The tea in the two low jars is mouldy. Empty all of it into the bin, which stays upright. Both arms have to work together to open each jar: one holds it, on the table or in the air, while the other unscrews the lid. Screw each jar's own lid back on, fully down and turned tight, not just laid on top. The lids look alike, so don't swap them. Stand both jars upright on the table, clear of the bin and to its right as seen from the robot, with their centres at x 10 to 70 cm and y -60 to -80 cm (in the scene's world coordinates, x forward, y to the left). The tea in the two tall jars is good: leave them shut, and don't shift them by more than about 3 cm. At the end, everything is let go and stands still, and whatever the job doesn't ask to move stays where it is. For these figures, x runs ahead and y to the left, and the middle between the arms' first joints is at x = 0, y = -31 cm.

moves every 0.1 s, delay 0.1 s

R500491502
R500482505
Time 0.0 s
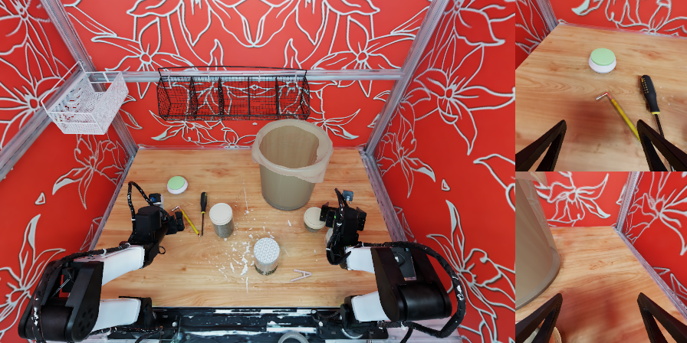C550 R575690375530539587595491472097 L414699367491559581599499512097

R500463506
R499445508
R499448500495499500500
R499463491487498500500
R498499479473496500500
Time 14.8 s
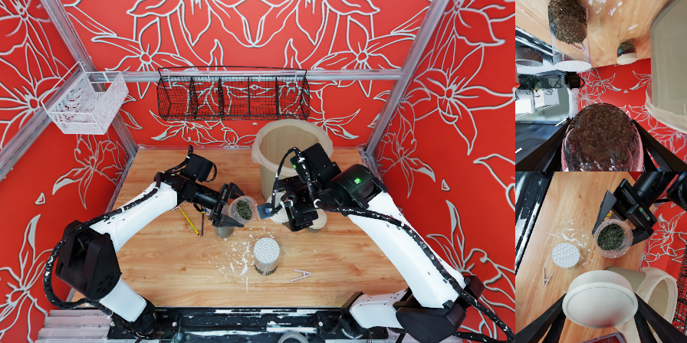C550 R509640337455583532472452583078 L489659345589542481526487596079

R505512487494497498490
R505512487494498498490
R505509489495498499490
R503505492496499499490
R502502496
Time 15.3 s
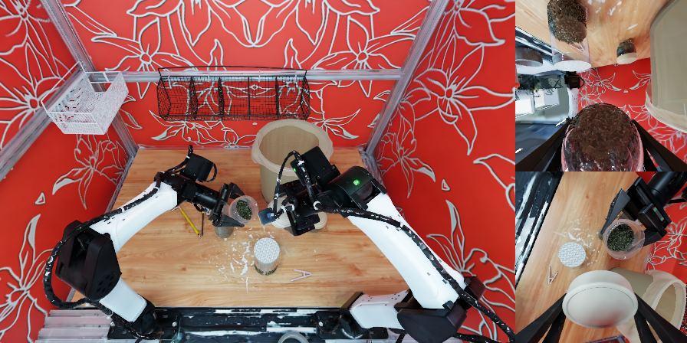C550 R510643335456585528468456584078 L489658345589542481526486595079

R500501498
hold
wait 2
L500492507504498500490
L499483515508496500490
L497465528515493499490
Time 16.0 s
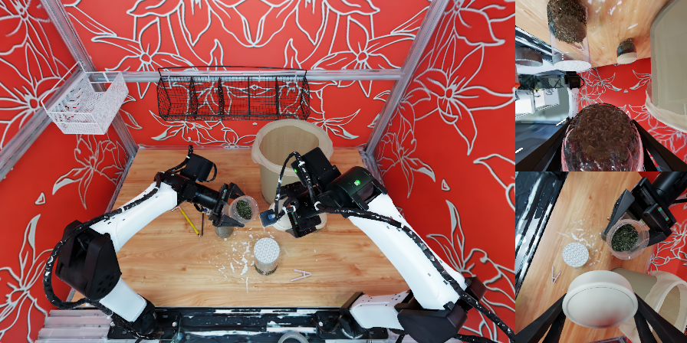C550 R510643333456586526468458585078 L489658345589542481527486595079

L495448542523490499490
L494435554530486499490
L492432562533483501490
L496440569535482503490
L502447575537482504490
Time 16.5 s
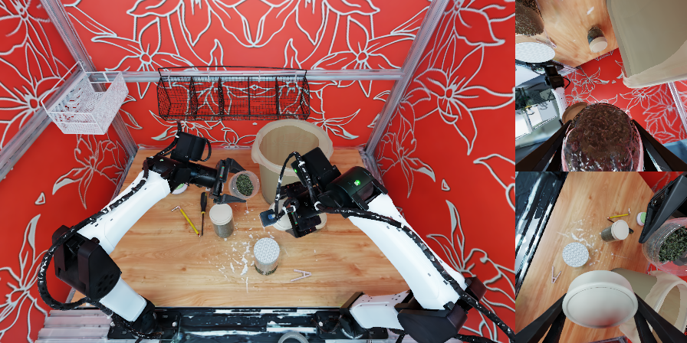C550 R510643333456586526468458585078 L490638358592540500518459590079

L511460582539481505490
L518468586540481506490
L527474589542481507490
L536473587544482506490
L539473582546481506490
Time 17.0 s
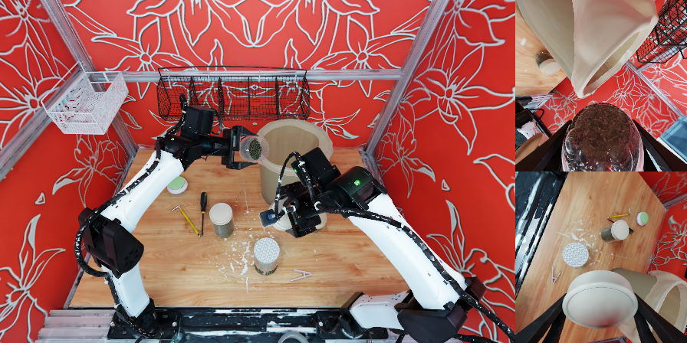C550 R510643333456586526468458585078 L499629385587539529509428569079

L538471578547480505490
L530469566548481507490
L522465555549483509490
L509464539548487513490
L500461529548491516490
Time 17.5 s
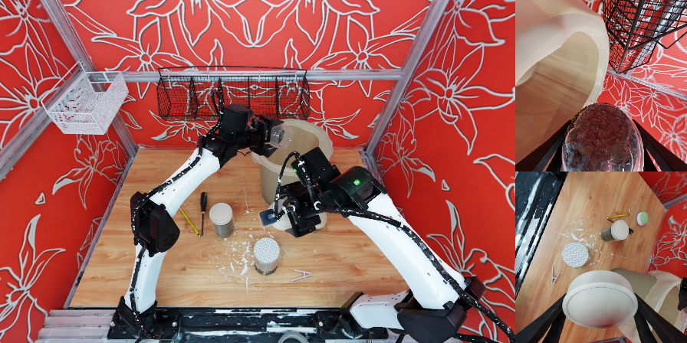C550 R510643334456586526468458585078 L518632405580531552514407534079

L495463521547493519490
L495465518546495521490
L496469515545496522490
L497473513543496523490
L498476512542496524490
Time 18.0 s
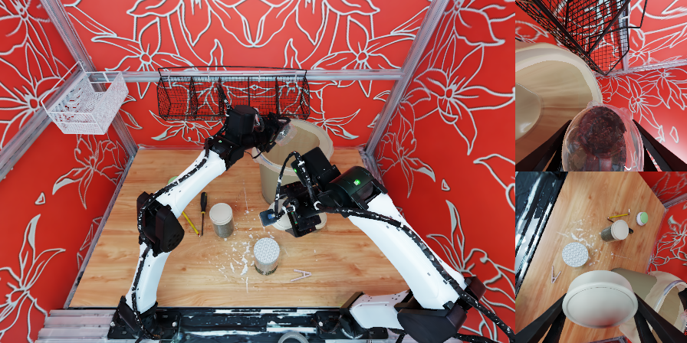C550 R510643334456586526468458585078 L520630408576526560538408492079

L498480512541496525490
L498483511541497525490
L498484510540497526490
L499485508540497526490
L500482506540498526490
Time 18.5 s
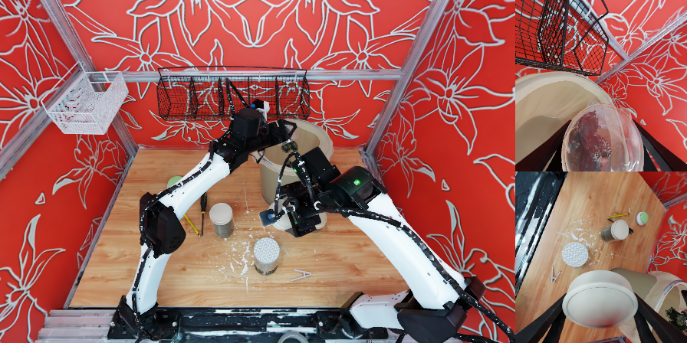C550 R510643334456586526468458585078 L523631407573525564561434456079

L501482504540498525490
L500480503539498525490
L498477504536498522490
L497473504534497519490
L495470505530496513490
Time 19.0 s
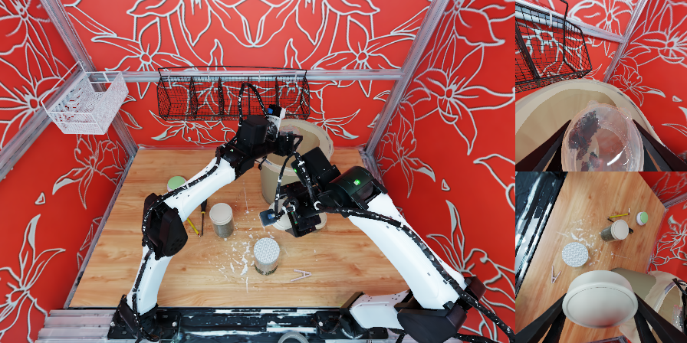C550 R510643334456586526468458585078 L527635405572526564569475432079

L493472506525495510490
L491471507520494505490
L490467508516494500490
L489466508513493498490
L489466508512493496490
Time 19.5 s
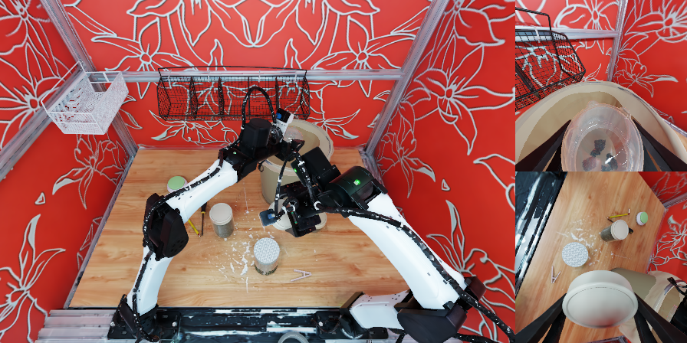C550 R510643334456586526468458585078 L528637404571526565568496427079

L489466508511492496490
L489466508510492495490
L489468507509493495490
L491471504508495496490
L493476502506497497490
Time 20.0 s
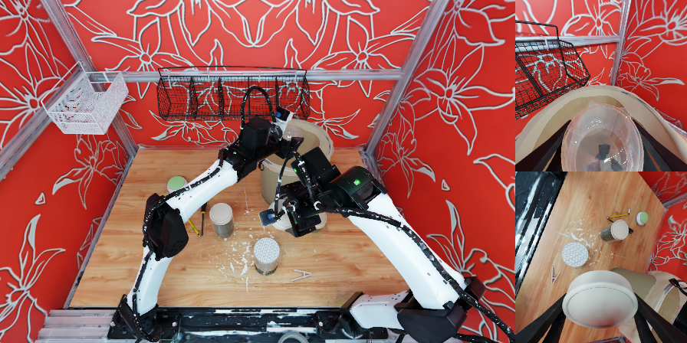C550 R510643334456586526468458585078 L527634406569521569571500430079

L495481500504498497490
L497489500
L499497500
L500503500
L500505500
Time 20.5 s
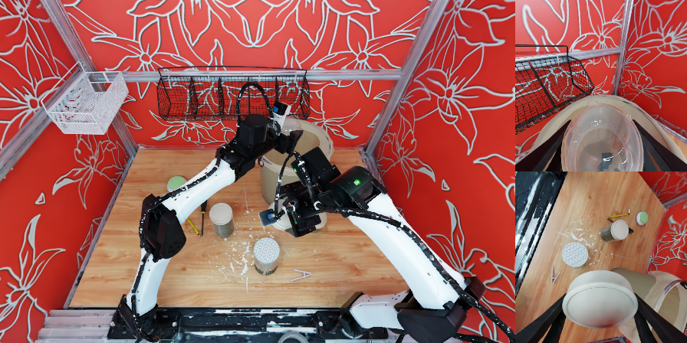C550 R510643334456586526468458585078 L526627406568515572573501431079

L500505500
L501505500
L501505500
L501505500
L501505500
L501505500
L500505501
L497504501495500498490
L495503502491500495490
L491500501485501489490
L487496501480502483490
L481491503475501478490
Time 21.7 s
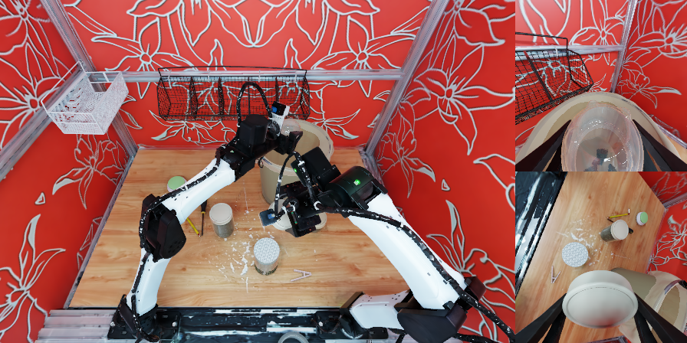C550 R510643334456586526468458585078 L525629406568518571573492432079

L477486502472501475490
L476484498470501474490
L478483493469501474490
L478484488468502475490
L479488484466503476490
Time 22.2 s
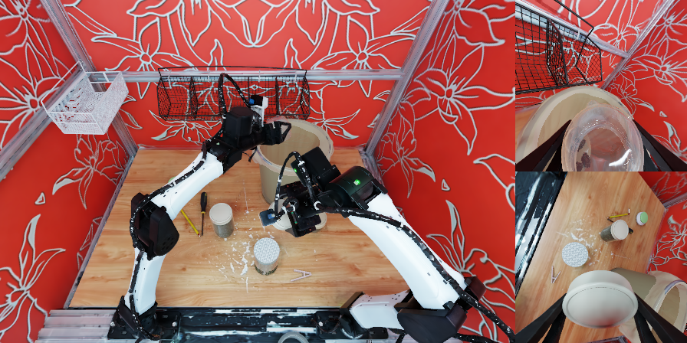C550 R510643334456586526468458585078 L516627408572522566567450444079

L477493480465503477490
L477500478463503479490
L476505473461503481490
L477506470460503482490
L476508464460504484490
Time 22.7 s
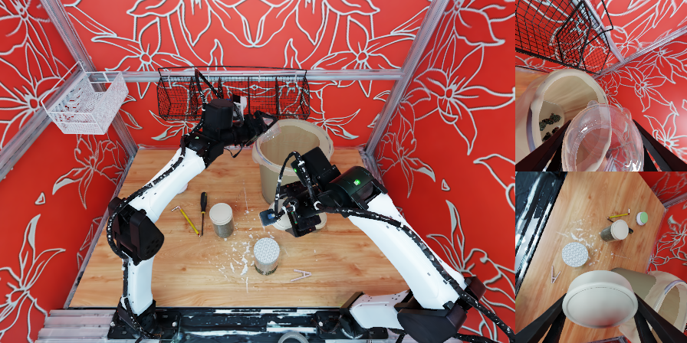C550 R510643334456586526468458585078 L506622401578527556549417473079

L476508460459504485490
L476510455459504486490
L477512452458503486490
L480517450458503488490
L482521451457504489490
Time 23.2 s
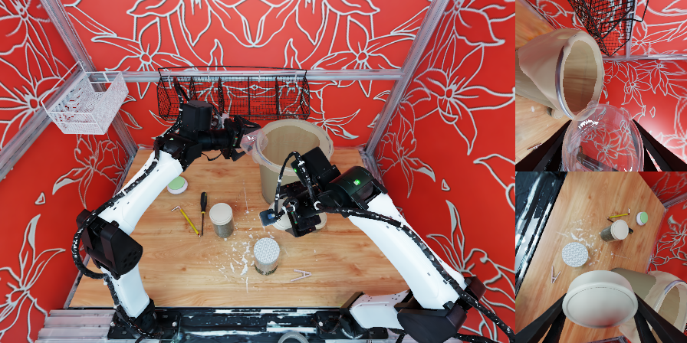C550 R510643334456586526468458585078 L495623387584535542533406514079

L486526452457504490490
L488531453456504491490
L492536453455504492490
L495538453455504493490
L498542453455504494490
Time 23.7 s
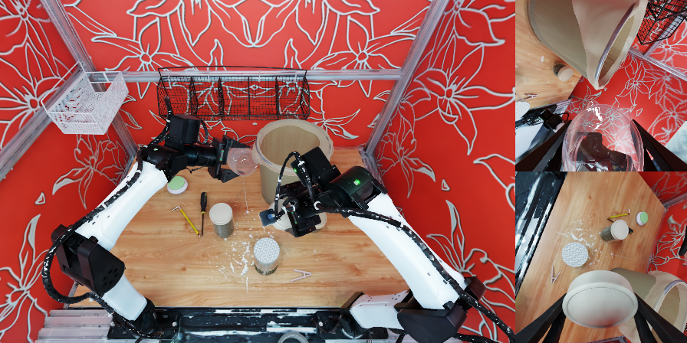C550 R510643334456586526468458585078 L489630370588541523523420556079

L500545454455504496490
R490499505 L503549454455505497490
R480497510 L506551454455506498490
R466498515 L506547455459505499490
R458500516 L506541457462506499490
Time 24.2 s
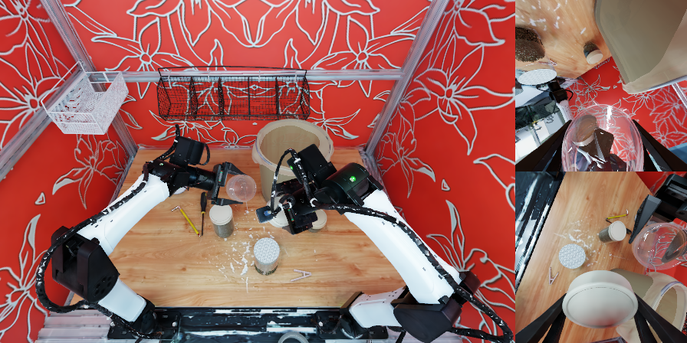C550 R507642336456586527468457585078 L488648357589545501522454586079

R461503514501500500490 L506530462469505499490
R467504513502500500490 L505521468474505499490
R474506511503499500490 L503513476481504499490
R477506510503498499490 L503508482485504498490
R484505507503498500490 L502506485487503499490
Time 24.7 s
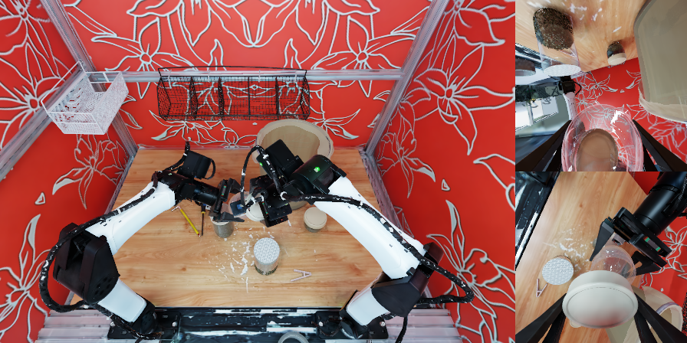C550 R493644341456586526465457583078 L489657349589545489524476594079

R491503504 L501506486488503499490
R496500501 L501506486489504499490
R498501500 L501507486490504499490
R499502499 L501507488491503499490
R499502499 L501507491493502500490
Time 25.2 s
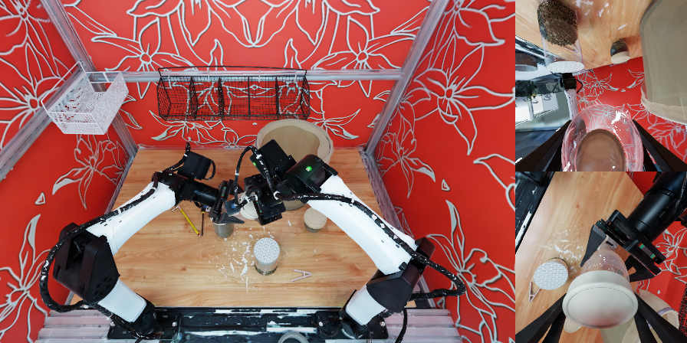C550 R490645343455585527465455582078 L489657347589543486525480595079

R499502498 L501505495495501500490
R500502498 L501503499497501500490
R501502499 L501503501
R501502499 L500503502
R501502499
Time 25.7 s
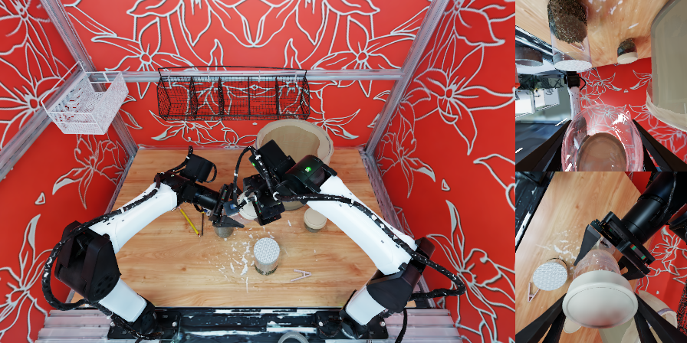C550 R489645342455585528465455582078 L489659345589542481526487595079

R501502500 L500498502
L500498502
L500498502
L500498502
L500498501
L500498502
R498503500498504501490 L500498501
R496507501495508502490 L500498501
R494511502493513503490 L500498501
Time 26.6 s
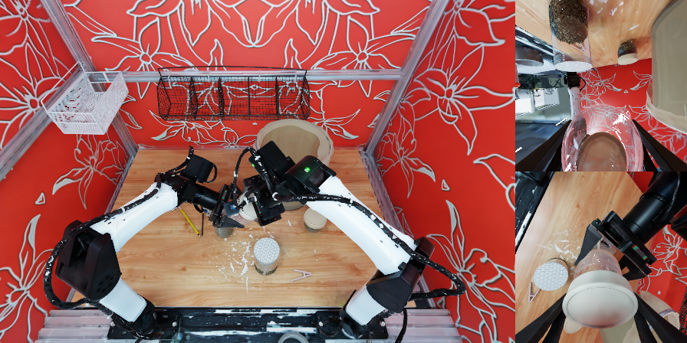C550 R489646342456586527465456583078 L489659345589542481527487596079

R493511503491516505490 L500498501
R492512504490518506490 L500498501
R492511505490520506490
R491511505489520506490
R492513505489521506490
